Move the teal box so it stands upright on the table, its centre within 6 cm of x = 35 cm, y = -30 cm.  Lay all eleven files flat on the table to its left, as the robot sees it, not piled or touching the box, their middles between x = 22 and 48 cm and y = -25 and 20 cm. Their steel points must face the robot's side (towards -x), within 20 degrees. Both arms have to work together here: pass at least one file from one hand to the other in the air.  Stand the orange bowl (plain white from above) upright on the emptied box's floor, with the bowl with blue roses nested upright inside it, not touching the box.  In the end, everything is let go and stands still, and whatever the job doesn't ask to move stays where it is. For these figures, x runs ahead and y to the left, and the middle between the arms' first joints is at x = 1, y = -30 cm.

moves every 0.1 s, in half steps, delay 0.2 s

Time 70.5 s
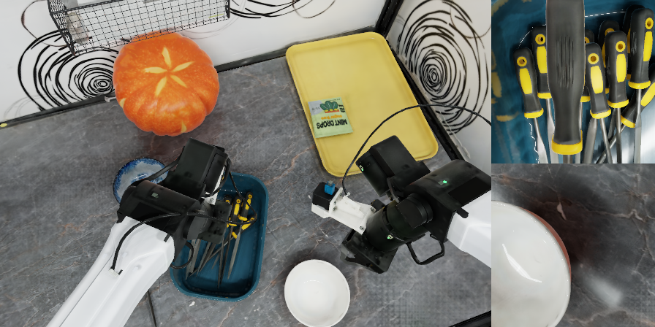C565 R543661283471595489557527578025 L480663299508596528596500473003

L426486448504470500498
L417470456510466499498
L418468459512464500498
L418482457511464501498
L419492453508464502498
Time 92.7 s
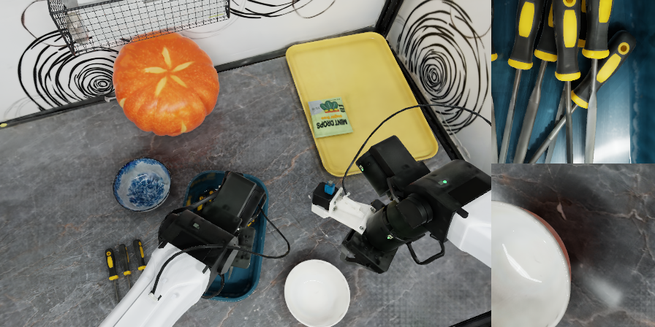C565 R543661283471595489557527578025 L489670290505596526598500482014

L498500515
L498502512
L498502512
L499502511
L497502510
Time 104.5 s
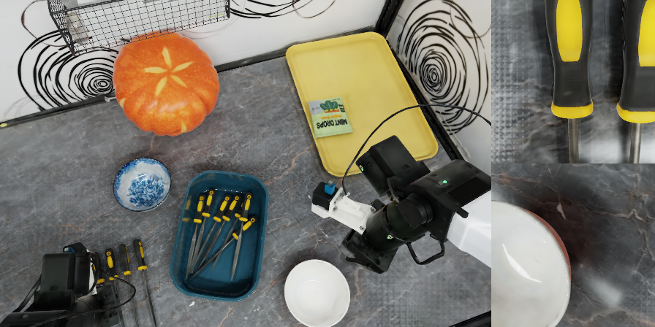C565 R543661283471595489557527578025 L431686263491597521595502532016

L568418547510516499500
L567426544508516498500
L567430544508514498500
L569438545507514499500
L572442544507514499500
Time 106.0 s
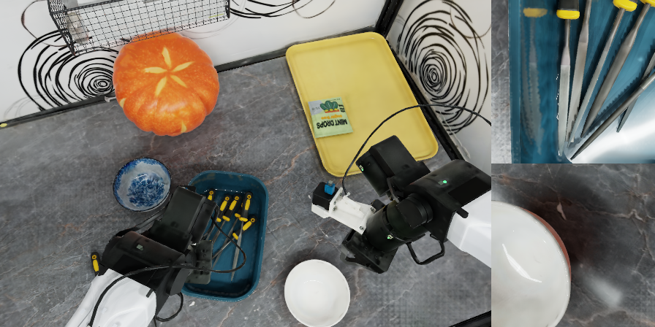C565 R543661283471595489557527578025 L473668282500597524600502493016

L562472537510516494500
L556474535508516493500
L552476533507516495500
L557478538508516493500
L549478532508514493500
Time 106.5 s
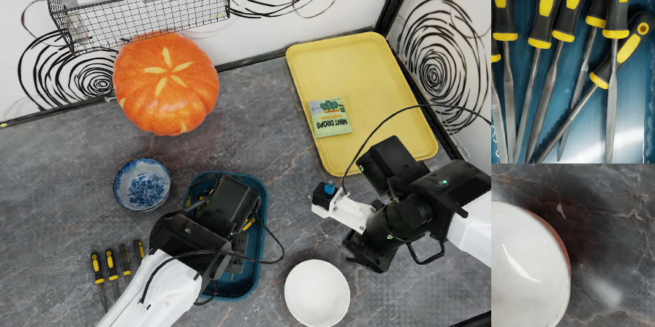C565 R543661283471595489557527578025 L486668287502597525598502482016

L538484526507512492500
L526488528507508492500
L523490529508506490500
L522490530509506491500
L523486533510504490500
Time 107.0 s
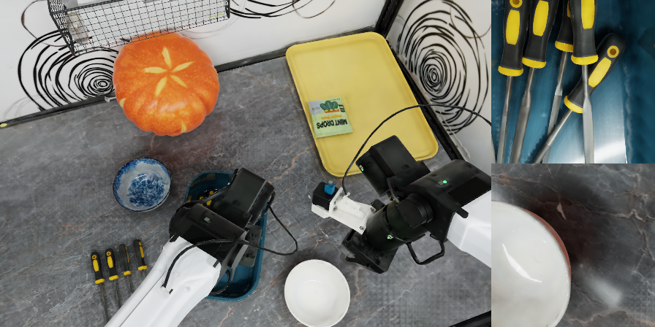C565 R543661283471595489557527578025 L491670290503597524597503477016

L524486536510504490500
L523486538511504488500
L523482538513504489500
L521476537513504489500
L518474533513504489500
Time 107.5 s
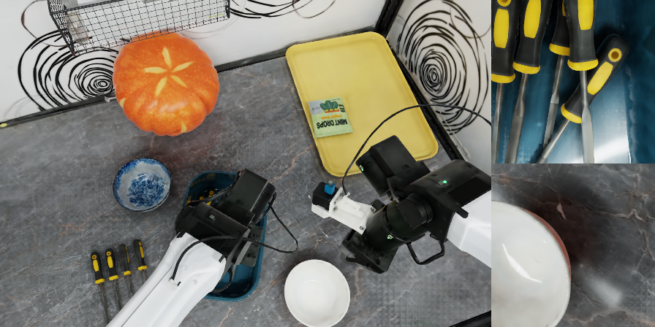C565 R543661283471595489557527578025 L491674291502597522597503476016

L519472531513502489500
L518472530510502490500
L518472530510502490500
L515476527509502491500
L509484516506502494500
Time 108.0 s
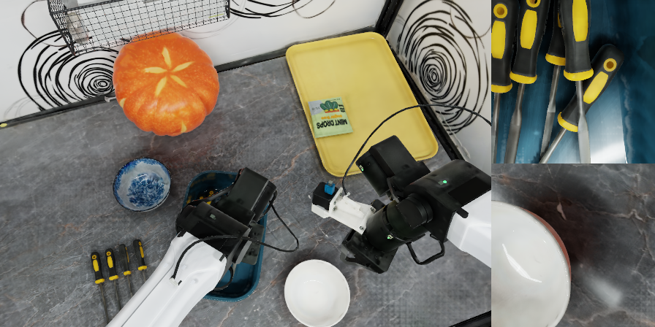C565 R543661283471595489557527578025 L492673292504597524597502475016

L506494506
L504496502
hold
hold
hold
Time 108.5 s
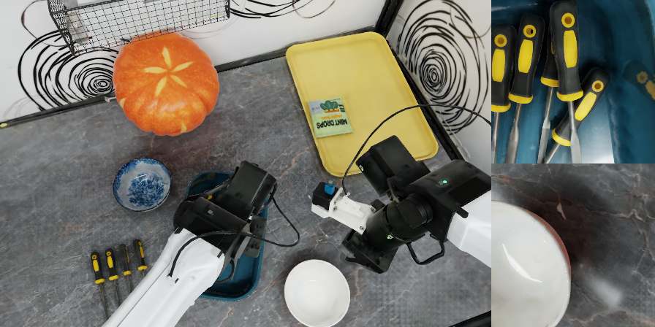C565 R543661283471595489557527578025 L494671295507596527597500474016

hold
L504518518500496500507
L507534536500490500507
L511552550500486500500
L509560553500484500500
L505556541502486501500
L502546533502488501500
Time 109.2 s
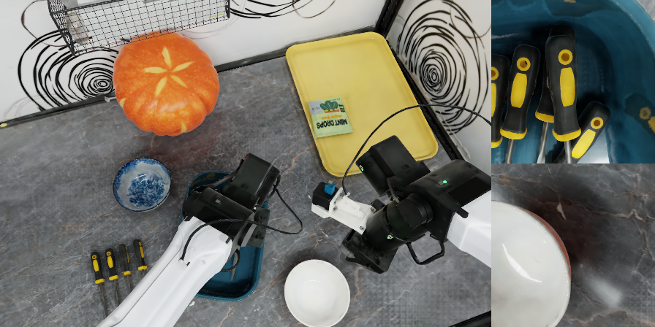C565 R543661283471595489557527578025 L496675300507596527597500476023

L498530520504492502500
L498518517504492500500
L496508511504494502500
L494510506501494503500
L495510502501494503500
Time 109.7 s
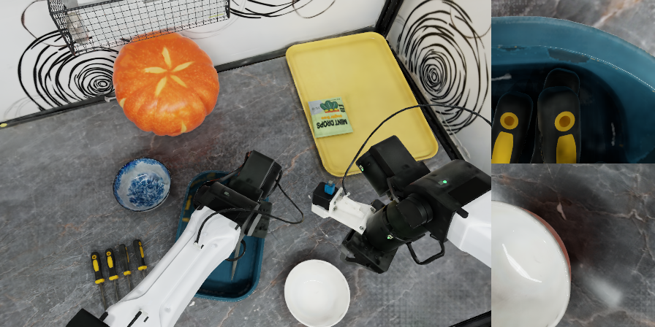C565 R543661283471595489557527578025 L497683306507596528598499479023

L493508501501494503500
L492508498501494503500
L492508498498494504500
L492510498
L493510496
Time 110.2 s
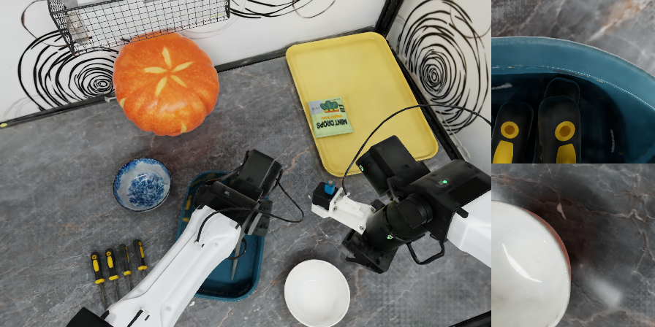C565 R543661283471595489557527578025 L497684306507596529598499480023

L494508494499498502476
L496508495499500502476
L496508495497500501485
L496506495497500501485
L497500494499500502485
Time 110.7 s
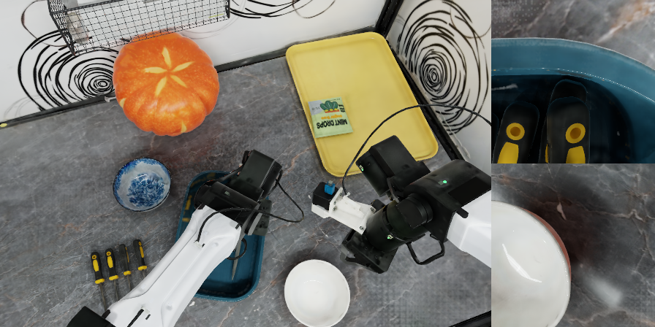C565 R543661283471595489557527578025 L497684307506596529598500482016

L496492491
L494474485
L492456482
L488426480
L487394482
L487370491
L491352504507502495490
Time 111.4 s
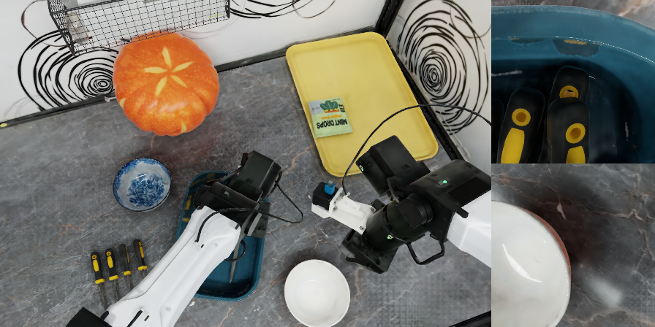C565 R543661283471595489557527578025 L495683304503597526598501483016

L494374506510502494490
L496408500507502495490
L498440492504504497490
L503452495504504497490
L506450501507504495490
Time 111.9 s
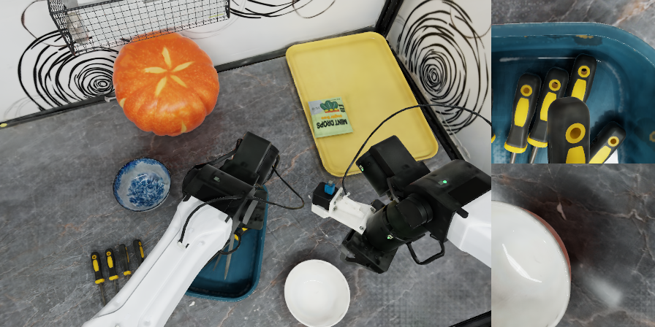C565 R543661283471595489557527578025 L493670304503597526599501484016

L509448505510504494490
L509452505510504494490
L509458505507504495490
L507472504505502496490
L504492500
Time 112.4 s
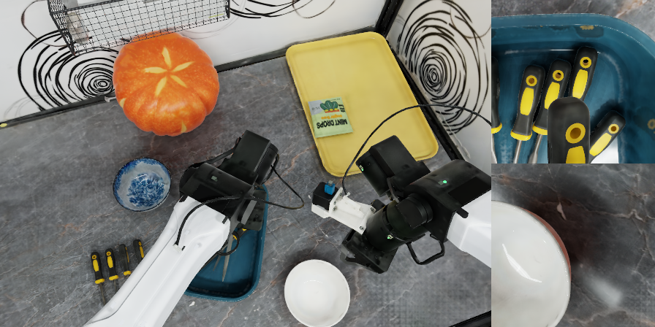C565 R543661283471595489557527578025 L493666304503596527599501483016

L503508495
L501512494
L502510496
L502510496
L500510496
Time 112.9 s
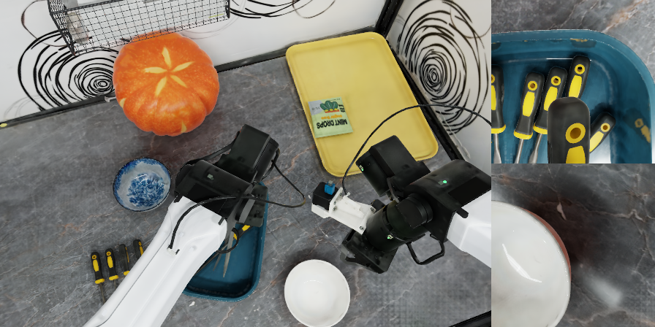C565 R543661283471595489557527578025 L494663305505596529598500483016

L501510498
L499510497
L499508497
L498508499
L500506500
L502504501
L502504501
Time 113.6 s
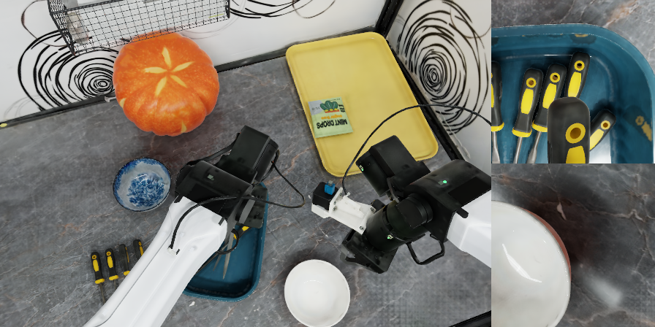C565 R543661283471595489557527578025 L494664304505596528598500483016

L499504502
L499504502
hold
L502504501
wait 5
L477504492500496500490
L455504482500492500490
L430496473502488501490
L419464481509484496490
L417442489517482494490
L419442490517482494490
L421456486515482494490
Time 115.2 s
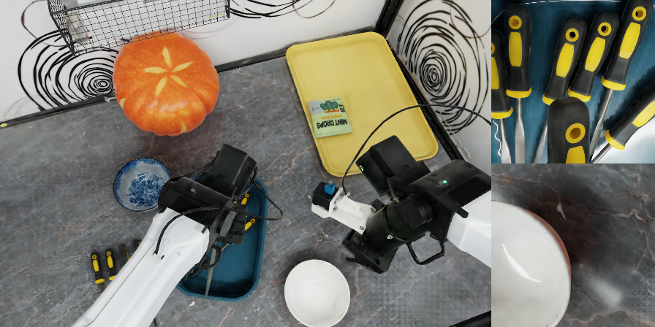C565 R543661283471595489557527578025 L483670297501598522599502488016

L421466482511482497490
L419472478510482499490
L419470478510484499490
L418470480511484497490
L418472480511484497490
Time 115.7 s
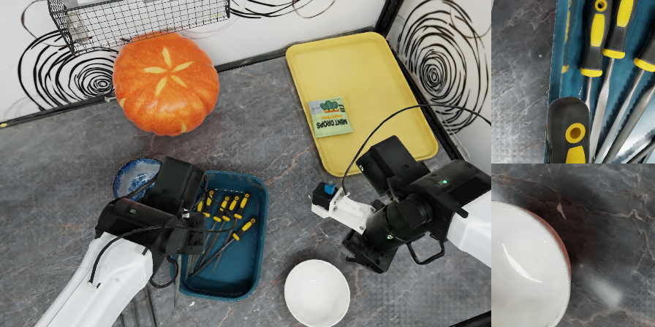C565 R543661283471595489557527578025 L469668292499597524600501498016

L419480478510484499490
L421488477510486499490
L423496478510486499490
L425502479510488499490
L426506482510488499490
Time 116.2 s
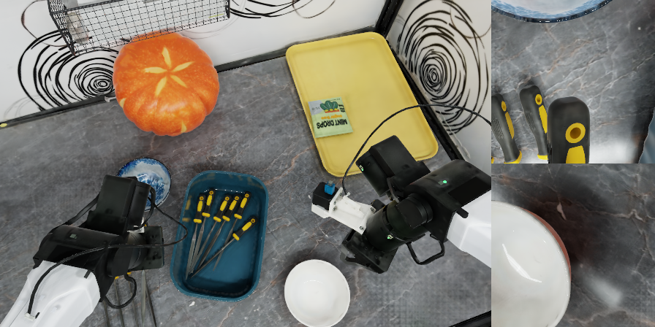C565 R543661283471595489557527578025 L450669285496597524599501512016

L427508483512488500490
L429508484512488500490
L429508484512488500490
L430508486512488500490
L431508489512490500490
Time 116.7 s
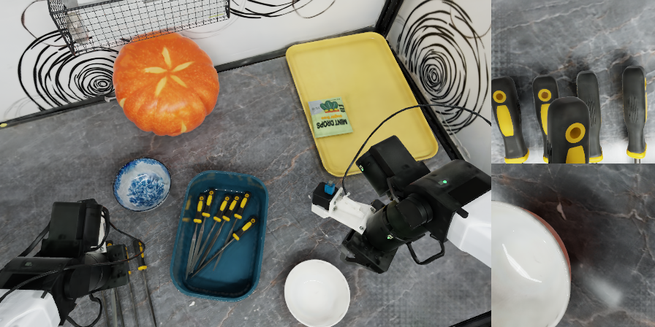C565 R543661283471595489557527578025 L436675278493597523597501523016

L452498496511494501490
L465502501511496501490
L475506504512498502490
L476512503511498501490
L477506504509498500490
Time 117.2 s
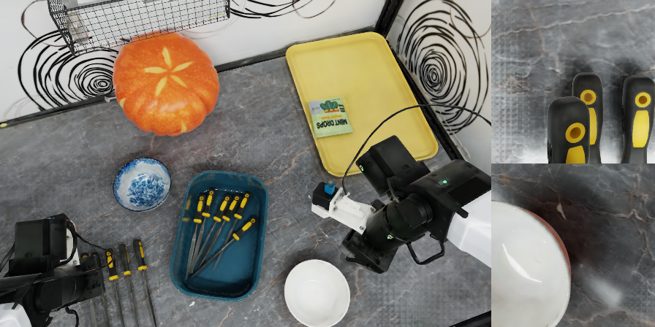C565 R543661283471595489557527578025 L424681273492597524595501531016

L485504510509500500490
L491506511506502501490
L494514506
L494516503
L495518502
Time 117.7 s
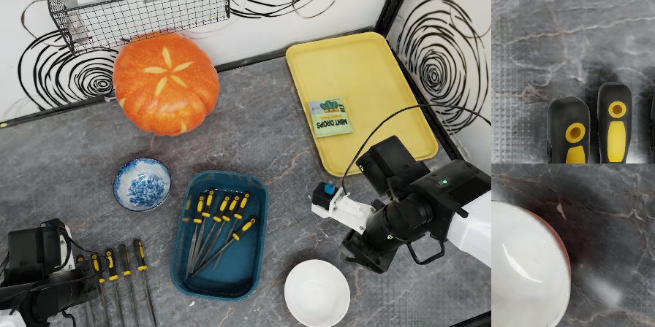C565 R543661283471595489557527578025 L421684273491596527595500532016

L495516502
L494514503
L495508502
L495506502
L495506502
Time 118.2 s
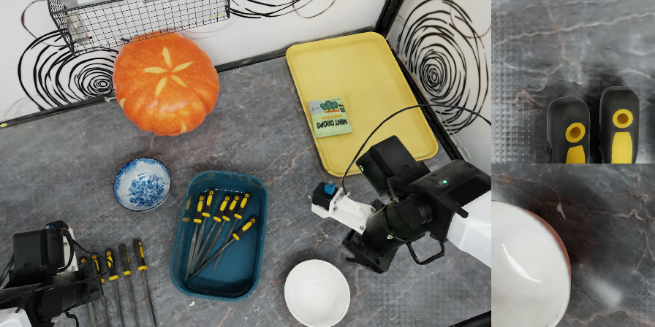C565 R543661283471595489557527578025 L421686273491596526595500532016

L495506502
L495506502
L495504502
L495504502
L495502502
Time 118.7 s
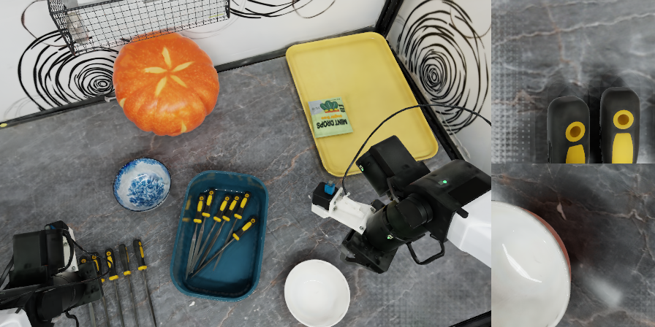C565 R543661283471595489557527578025 L421687273491596527595500532016

L495502502
L496500503
hold
hold
hold
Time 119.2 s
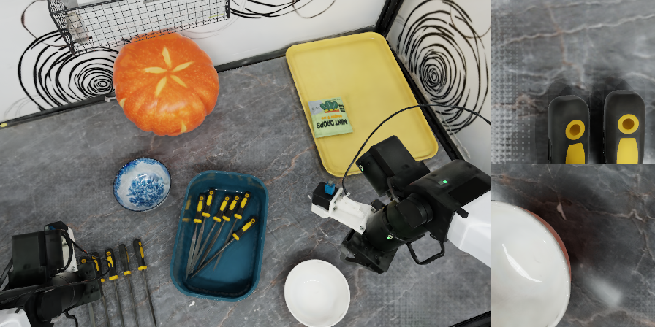C565 R543661283471595489557527578025 L421687273492596527595499532016

L498498499502498501514
L498496499502498501509
L502466501500498500507
L507434499
L530418507498508499500
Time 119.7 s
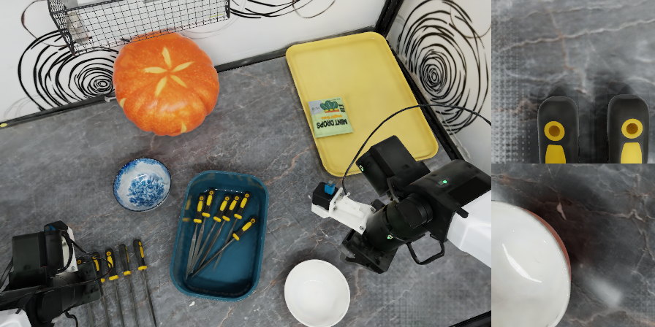C565 R543661283471595489557527578025 L420688274491596528595500531025

L552408517503516499500
L574422518501522498500
L585438512497526496500
L584446510495526497500
L583446511495524497500
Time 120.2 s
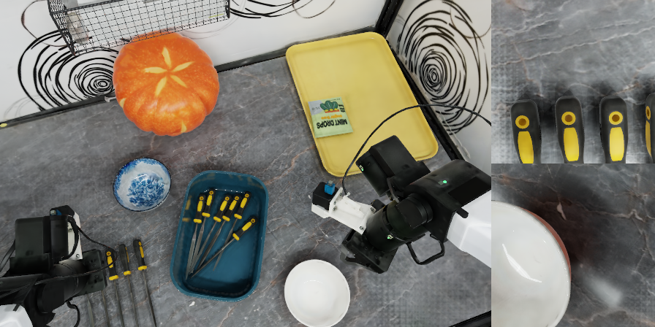C565 R543661283471595489557527578025 L427677278492595530597501523024

L585446512496526498500
L585452512495526497500
L585462508492526498500
L585468508492526498500
L587474507492528498500
